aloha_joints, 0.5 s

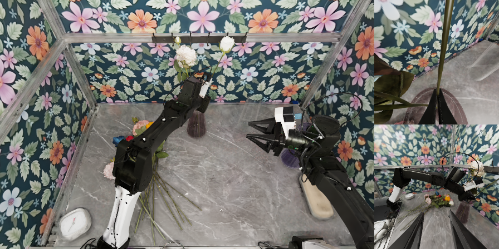R joints 3 66 51 18 -70 3, 293 -135 353, 30 95 0, 95 -30 -1, 47. L joints -28 129 121 -20 -3 8, 574 -3 230, 79 -38 -48, -50 -85 -16, 4. Camera -119 61 886, 63 0 -77, 0 -100 0
[-0.495, 2.249, 2.103, -0.349, -0.052, 0.145, 0.04, 0.046, 1.156, 0.888, 0.310, -1.224, 0.052, 0.50]

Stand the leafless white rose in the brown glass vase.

[-0.495, 2.249, 2.104, -0.349, -0.053, 0.145, 0.31, 0.046, 1.156, 0.888, 0.310, -1.224, 0.052, 0.48]
